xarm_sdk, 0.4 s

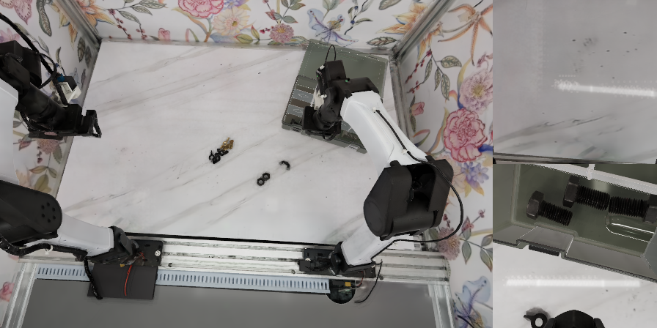R 369 -214 101, 11 10 -99, -6 -99 -11, 23. L 280 403 198, -1 0 -100, 10 -100 0, 95. Camera 30 -35 792, 31 1 -95, 5 -100 0
right.set_servo_cartesian([368.9, -213.8, 100.6, -173.9, -5.7, -4.1])
right.set_gripper_position(205)
left.set_servo_cartesian([280.1, 402.6, 197.9, 179.9, 0.7, 5.6])
left.set_gripper_position(850)

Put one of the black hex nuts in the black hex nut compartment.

right.set_servo_cartesian([446.9, -313.6, 108.1, -167.1, -11.7, -14.7])
right.set_gripper_position(0)
left.set_servo_cartesian([280.4, 402.5, 197.7, 179.9, 0.7, 5.6])
